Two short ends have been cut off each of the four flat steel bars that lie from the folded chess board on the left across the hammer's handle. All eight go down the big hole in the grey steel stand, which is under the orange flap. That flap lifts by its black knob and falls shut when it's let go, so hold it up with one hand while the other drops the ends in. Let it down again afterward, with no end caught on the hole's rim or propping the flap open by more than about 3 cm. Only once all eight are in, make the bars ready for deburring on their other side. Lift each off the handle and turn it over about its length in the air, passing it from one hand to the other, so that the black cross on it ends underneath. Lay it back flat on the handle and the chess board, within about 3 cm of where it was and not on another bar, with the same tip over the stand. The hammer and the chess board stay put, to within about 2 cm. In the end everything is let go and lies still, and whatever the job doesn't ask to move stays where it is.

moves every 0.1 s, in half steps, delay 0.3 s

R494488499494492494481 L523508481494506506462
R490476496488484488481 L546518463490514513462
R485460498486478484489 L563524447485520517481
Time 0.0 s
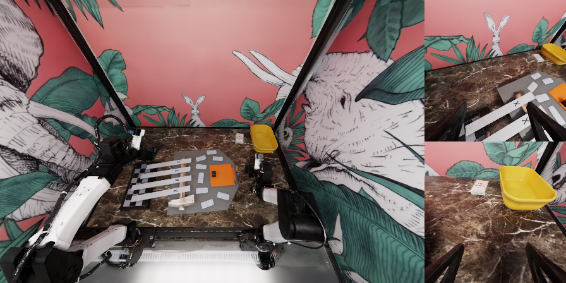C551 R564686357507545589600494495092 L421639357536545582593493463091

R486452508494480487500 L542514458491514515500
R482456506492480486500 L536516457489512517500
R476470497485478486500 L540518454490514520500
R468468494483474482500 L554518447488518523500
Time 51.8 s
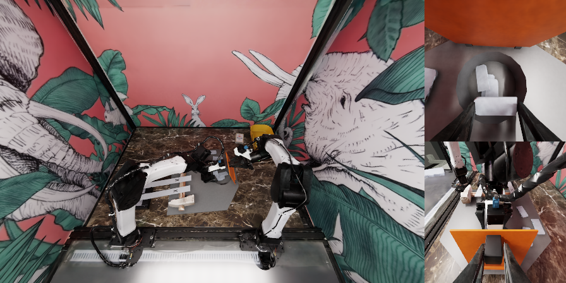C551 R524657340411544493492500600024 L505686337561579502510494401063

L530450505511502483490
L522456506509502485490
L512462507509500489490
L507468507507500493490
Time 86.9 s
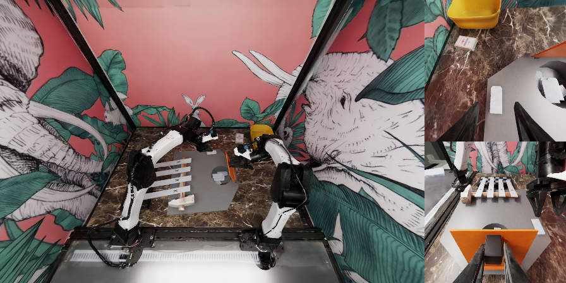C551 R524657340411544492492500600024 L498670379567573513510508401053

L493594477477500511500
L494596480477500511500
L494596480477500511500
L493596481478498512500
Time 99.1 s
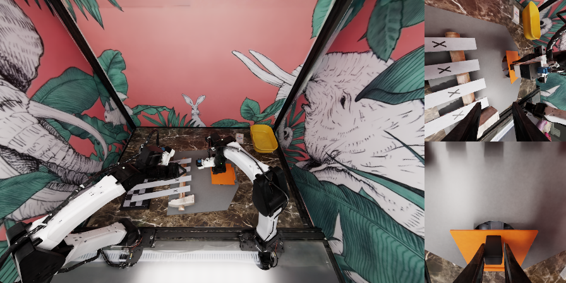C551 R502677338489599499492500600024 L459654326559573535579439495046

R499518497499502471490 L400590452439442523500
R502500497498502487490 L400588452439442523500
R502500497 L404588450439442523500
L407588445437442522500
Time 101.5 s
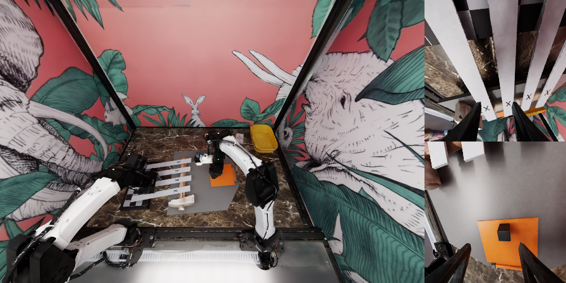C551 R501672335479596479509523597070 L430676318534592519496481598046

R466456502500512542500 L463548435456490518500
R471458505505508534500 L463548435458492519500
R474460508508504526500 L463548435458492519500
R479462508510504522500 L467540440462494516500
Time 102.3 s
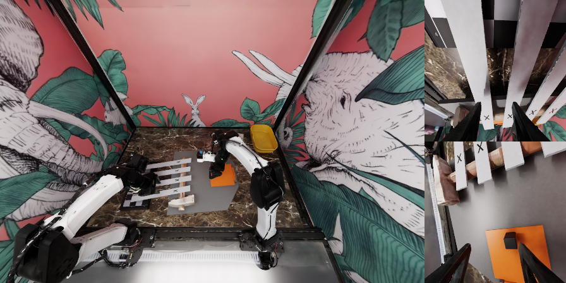C551 R497670333459588476512531594070 L427681315530595510489493599046

R496492502 L495504478489500503500
L498502485493500500500
R500506500 L500500493
R500506500
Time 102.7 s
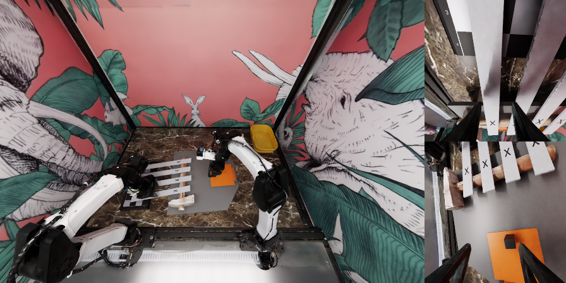C551 R496665334454586480511528595070 L426682312527596505488498599046

R500506500
R501504498
R501506498
R501504498
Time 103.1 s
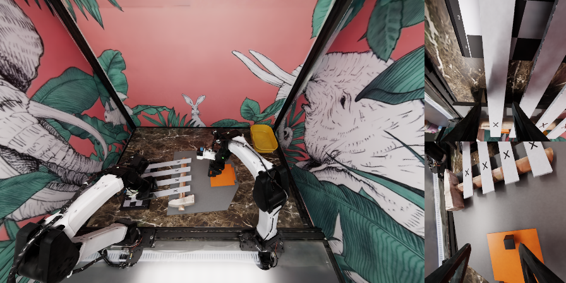C551 R496665334453586480511528595070 L425682310526596502488501599046

R500504500
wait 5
L500508500
L501518498
R501504503 L499530497
L499534497
L502530501
L502524504
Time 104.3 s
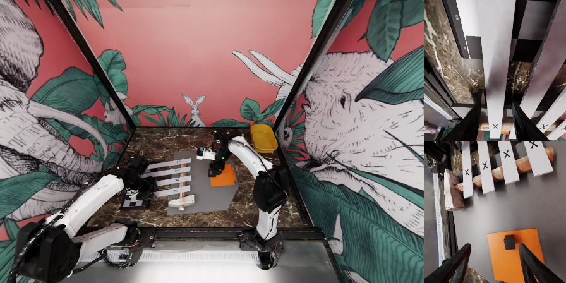C551 R496665334453586480511529595070 L425684310527596502488501599046

L501514506503502499493
L502508504503502499493
L501504503
hold
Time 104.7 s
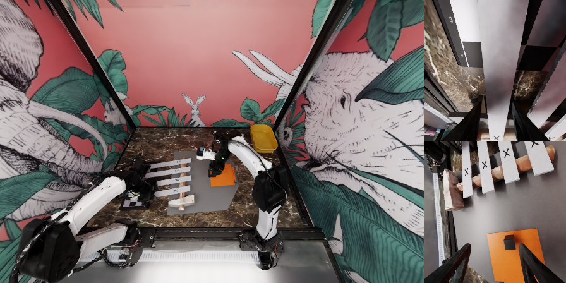C551 R496666334453586479511529595070 L425688310527596502487501599045

L499504497
L500504496
L500504496499500502460
L501502498500500500460
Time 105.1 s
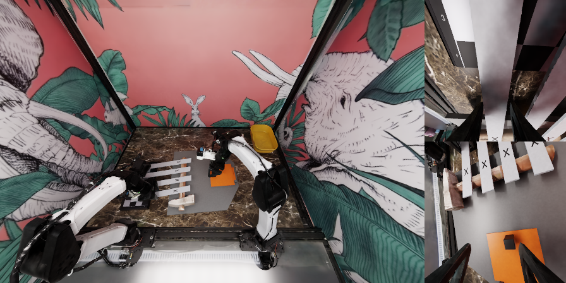C551 R496666334453586479511529595070 L425689310527596503488500599040

L501500498500500500470
L501500498500500500470
L501500498500500500470
L501470498
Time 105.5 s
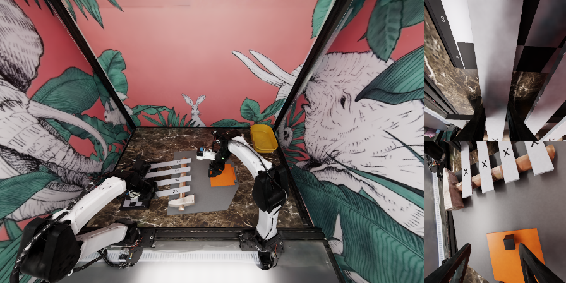C551 R496666334453586480511529595070 L425689310527596503488500599030

L501440498
L500416500
L504404512519508493490
L509408515533514488490
R489492507489508510500 L513418517541520483490
R477484514478518517500 L520420529546524479490
R465478518468526525500 L527422547550526477490
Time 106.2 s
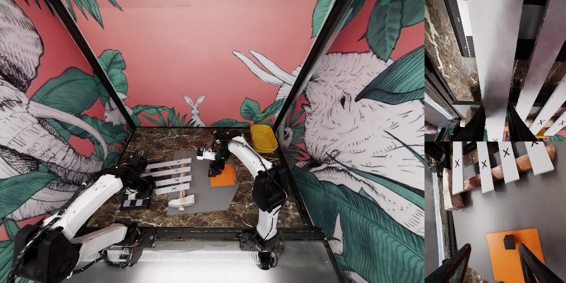C551 R496666334453586480511529595070 L425680311526596505489497599030

R462474516460532530500 L535422562554528474490
R460470511457532532500 L539422574559530473490
R457466509455534535500 L543420583565530472490
R456464510455534535500 L545420587569530472490
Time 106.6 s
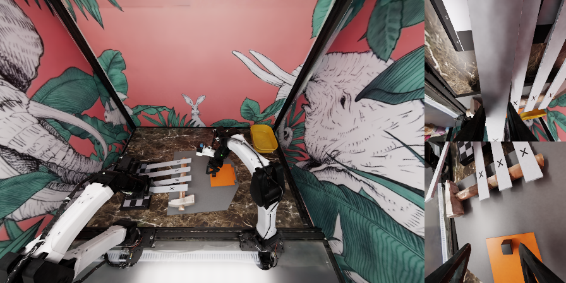C551 R493665338447582478517536592070 L425673311533593518498482598030

R454464514456534536500 L547424588569530472490
R451462519458534538500 L547430588569530472490
R450462523458534538500 L547430591569532472490
R453466523457534539500 L548428593572532471490
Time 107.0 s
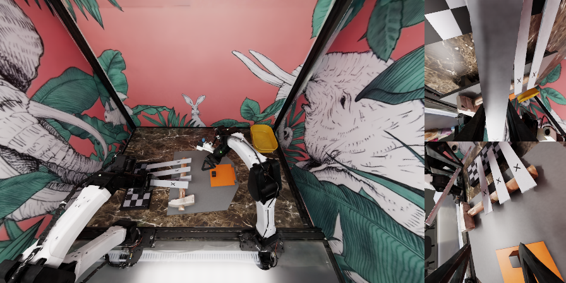C551 R488662339433569472525556579070 L429668320545583532506461592030

R454472521455534538500 L549424596574532471490
R457474520455534538500 L549422596577532470490
R455462524460534539500 L547416595579532471490
R453444523466532540500 L547410595582534471490
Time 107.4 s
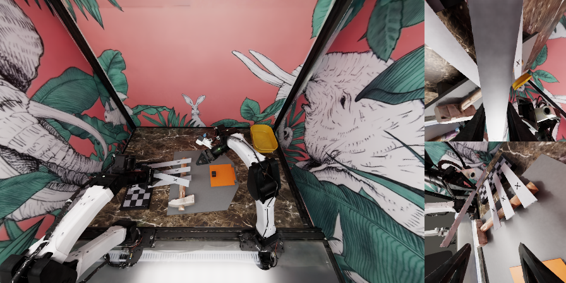C551 R481659342420553473528573562070 L434666329557571543512442581030

R450426523473532544500 L548406593584534470490
R448418524477530545500 L547404591586534471490
R444418522477530545500 L545402587588534472490
R444418522477530545500 L544398584591534471490
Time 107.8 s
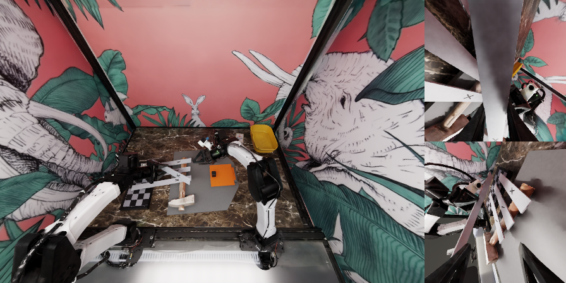C551 R476663346408536481529591531070 L440666341570552550512423563030

R445418520477532545500 L542394580591534471490
R447418517477534545500 L541394575592532472490
R449422518479536546500 L540392569592532472490
R464434516488528535500 L531388549580526477490
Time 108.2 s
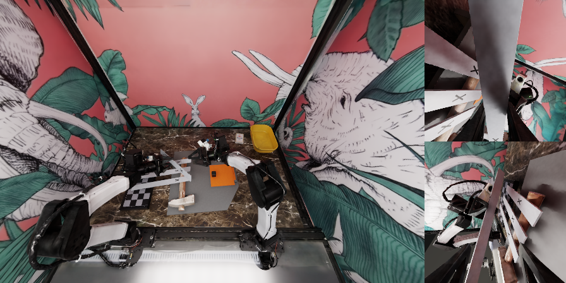C551 R469661348403522490521597512070 L445666351579534550510411545030

R466452517496520526500 L522384530569520484490
R467468515502512515500 L516382512558514489490
R465478511505508510500 L512396507549512493490
R464480508508506510500 L509412508541510495490
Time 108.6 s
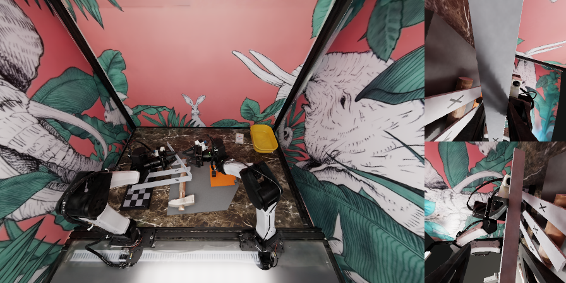C551 R461654349400507501507600496070 L448666360586516548503404526030

R469474509511506509500 L507420507536508494490
R476474509514506508500 L506428506534506495490
R478474510512506507500 L503448502525502497490
R479476508512504507500 L502464501518500497490
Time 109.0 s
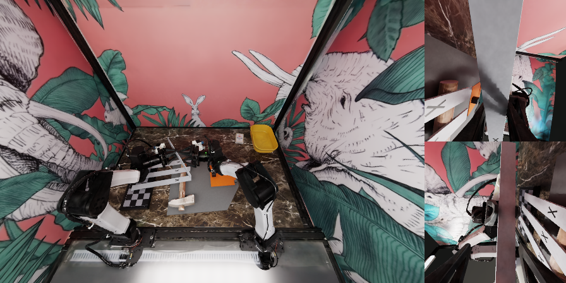C551 R456654349400505503505600493070 L450660361588509546502401516030

R479480508512504507500 L500474500513500498490
R480482506510504506500 L498484503508498498490
R485484505509504505500 L498492503
R491482504510504506500
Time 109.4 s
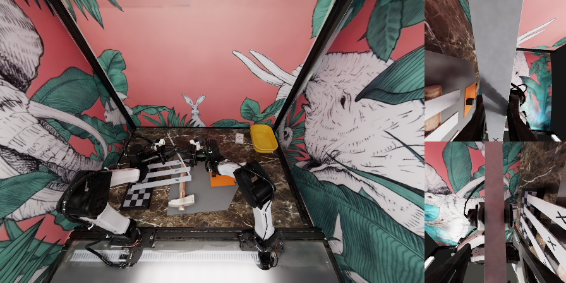C551 R453653350400504504504600494070 L450654362590503544500400506030

R494482506509504505500 L499504502
R497482505509504505500 L499504502
R497482505509502505500 L498504503
R495482504509502505500 L498504503
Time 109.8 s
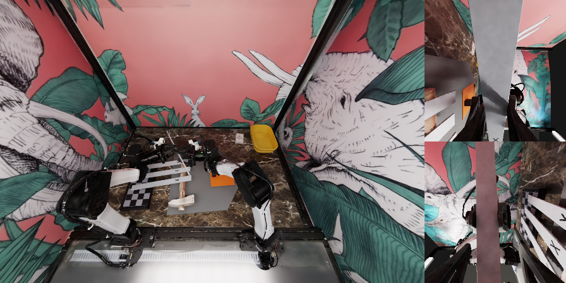C551 R451653350400504505504600494070 L450652362590500544499400502030

R495482504509502505500 L499504502
R496486502509502505500 L499504502
R497492501505500503500 L500504500
R500496500 L500504500
L500504500
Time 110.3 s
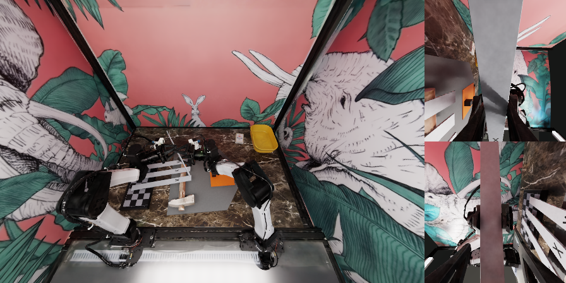C551 R451652351400503506502600496070 L450652362590500544499400502030

L500504500
L500504500
L501504498
R509502505500500500474 L500504500
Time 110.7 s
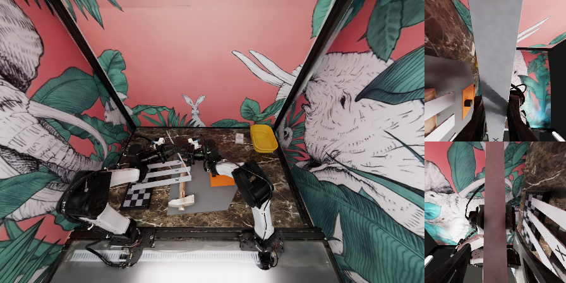C551 R451651351400501506501600498070 L450652362589500545499400502030

R517502511500500500474
R516502508500500500460
R513502506500500500460 L500504500
R511502505500500500468 L500506500
